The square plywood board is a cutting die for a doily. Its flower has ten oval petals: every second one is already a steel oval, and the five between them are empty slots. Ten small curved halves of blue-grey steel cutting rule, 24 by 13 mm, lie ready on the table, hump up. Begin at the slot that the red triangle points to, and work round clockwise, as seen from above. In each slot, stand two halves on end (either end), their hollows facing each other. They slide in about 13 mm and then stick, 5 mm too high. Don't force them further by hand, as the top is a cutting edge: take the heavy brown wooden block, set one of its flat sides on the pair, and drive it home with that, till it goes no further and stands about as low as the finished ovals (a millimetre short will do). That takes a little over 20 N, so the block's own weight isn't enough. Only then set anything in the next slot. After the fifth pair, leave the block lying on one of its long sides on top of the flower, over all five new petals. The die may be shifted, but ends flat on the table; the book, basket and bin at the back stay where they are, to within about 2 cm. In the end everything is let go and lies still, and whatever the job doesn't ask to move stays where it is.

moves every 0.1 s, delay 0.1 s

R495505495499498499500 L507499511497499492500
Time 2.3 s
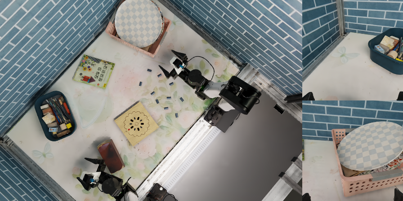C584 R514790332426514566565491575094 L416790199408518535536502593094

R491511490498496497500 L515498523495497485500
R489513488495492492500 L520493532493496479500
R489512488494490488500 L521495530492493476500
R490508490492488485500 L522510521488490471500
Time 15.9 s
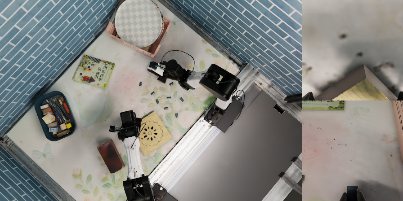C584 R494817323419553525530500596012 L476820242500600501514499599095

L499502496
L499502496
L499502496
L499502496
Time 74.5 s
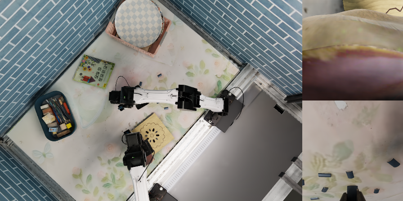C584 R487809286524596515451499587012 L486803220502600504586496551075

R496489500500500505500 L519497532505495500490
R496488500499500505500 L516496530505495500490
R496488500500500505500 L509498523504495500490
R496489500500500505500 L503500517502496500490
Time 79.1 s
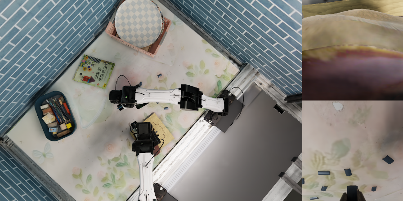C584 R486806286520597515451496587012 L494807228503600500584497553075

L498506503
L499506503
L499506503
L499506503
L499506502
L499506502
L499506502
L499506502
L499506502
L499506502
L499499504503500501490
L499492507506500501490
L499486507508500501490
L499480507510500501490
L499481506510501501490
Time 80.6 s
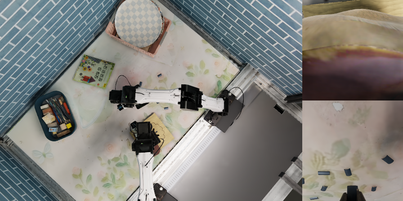C584 R486806286520597515451496587012 L493807229503600501584497555075

L499481504509501501490
L499481504509501501490
L499481504508501501490
L499481504508501501490
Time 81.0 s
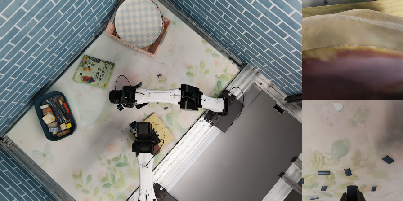C584 R486806286520597515451496587012 L493807229503600502584496555075

L499481504508501501490
L499481504508501501490
L499481505507501501490
L499484503505501501490
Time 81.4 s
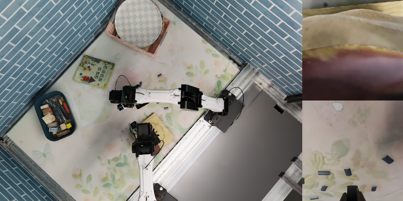C584 R486806286520597515451496587012 L493805230503600506584494555075

L500490498
L500497495
L500499495497501500490
L500499498
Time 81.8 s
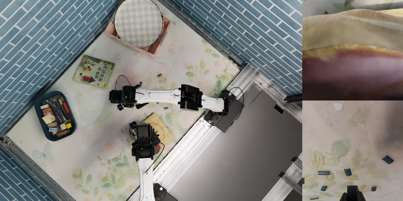C584 R486806286520597515451496587012 L493802230502599510584493554075

hold
L500498502
L500499503
L500501502
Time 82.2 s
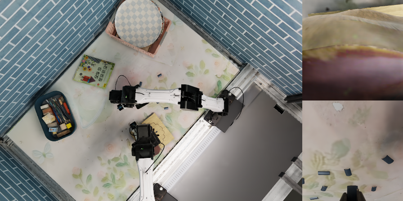C584 R486806286520597515451496587012 L493802230502600509584493554075

hold
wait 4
L490501490
L479502479498499500490
L473502472
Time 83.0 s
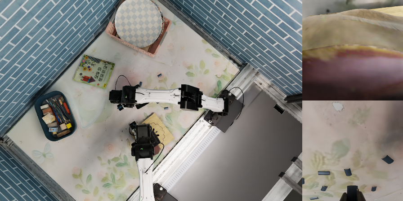C584 R486806286520597515451496587012 L492802230502600509584493554075

R501501493499498499500 L471501463497500501490
R502501487499496499500 L473500459496502501490
R502502481500495498500 L474500458495504500490
R503502484500495498500 L484502467496504499490
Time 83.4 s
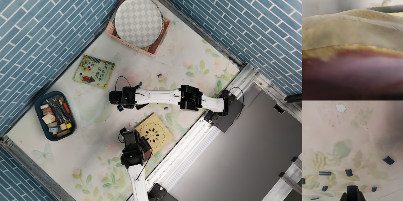C584 R486806285520597516450496586012 L481801222501600509582495557075

R505503477500493497500 L484503466495504499490
R507505471500492496500 L484504464495504499490
R509506463500489496500 L480504459495504498490
R510506471500492496500 L486504466495503498490
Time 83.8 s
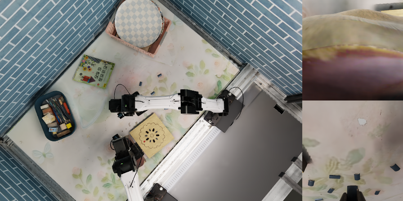C584 R486806277519597517443496582012 L472801214500600507582496556075

R510506471500492496500 L486504465495503498490
R508505471500491497500 L486505464495504498490
R509505465500490497500 L483505460495504498490
R508505473501492497500 L488505466495503498490
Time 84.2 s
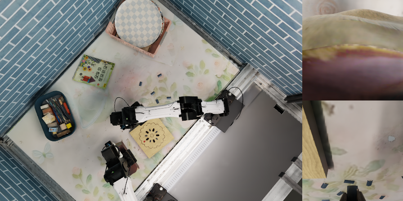C584 R487807266519596519435498576012 L464801206499600506582497557075

R509507470501491497500 L488505466494504498490
R509508469501491496500 L487505465494505497490
R509509468501490496500 L486506463494505496490
R508509474501492497500 L490505467494504497490
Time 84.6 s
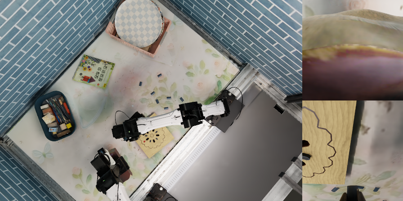C584 R489808255517596521427498568012 L455800198498600504582499557075

R507506476500493498500 L500505477495504497490
R504503481500494499500 L509505487496504496490
R503504483500495499500 L513505492497504495490
R502504485500496499500 L513505493497502495490
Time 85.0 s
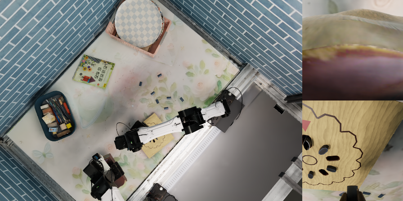C584 R491809246517596523421499561012 L450800192496600501583502556075

R503504486500496499500 L513505493498502495490
R503504488500496499500 L513505493498501495490
R503503490500497499500 L512505494498501496490
R502503491 L510504494498500497490
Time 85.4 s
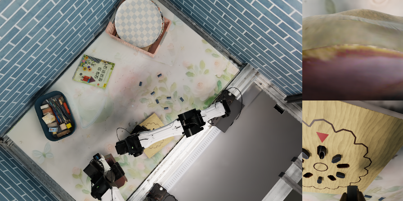C584 R491810242515596524419499558012 L451801192498600501583501555075

R502503491500497499500 L507502496
R503503492 L504500499
R503503494
R502503497
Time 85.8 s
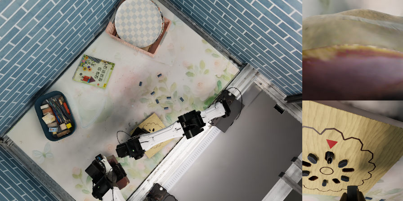C584 R491810239514596524417498556012 L454802190500600499584500554075

R502503499
R502503500
R502502500
R502502500
R502501500
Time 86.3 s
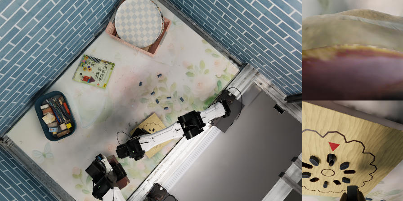C584 R491811239515596524417499556012 L454802191500600499584500554075

hold
hold
hold
hold
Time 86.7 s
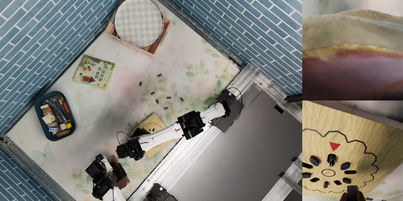C584 R492811239516596524417499556012 L454802191500600499584500555075

R500503499
R500506498501499499500
R500509498
R499511498501499498500
R499511499
R498508499501499499500
R499505499
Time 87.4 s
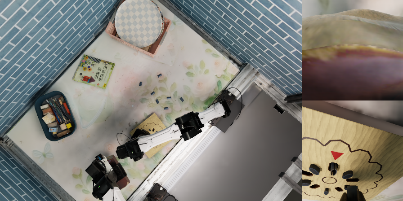C584 R492814238518595525417501555012 L454802191500600499584500555075

R498502499
hold
hold
hold
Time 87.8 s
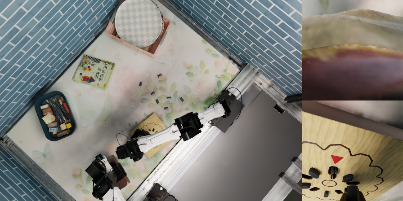C584 R492815238518595525417501555012 L454802191500600499584500555075

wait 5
R499500501
R498499502
R499501502500501500500
R500503502
R500504502500501499500
R500506503
R501506503501501498500
R501506503
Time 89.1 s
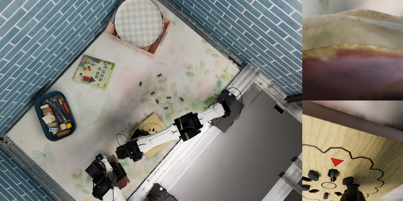C584 R492816238519595526416502554012 L454802191500600499584500555075

R500504502
R500502502
R500501502
R500500502
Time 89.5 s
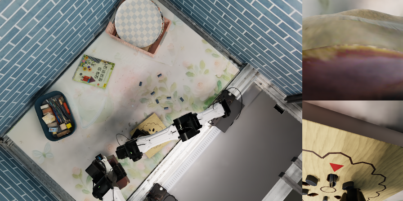C584 R492817238519595526416502554012 L454802191500600499584500555075

R500500502
R500500502
R500500502
hold
R500500501500501500514
R500500501500501500512
R501500501500501500507
hold
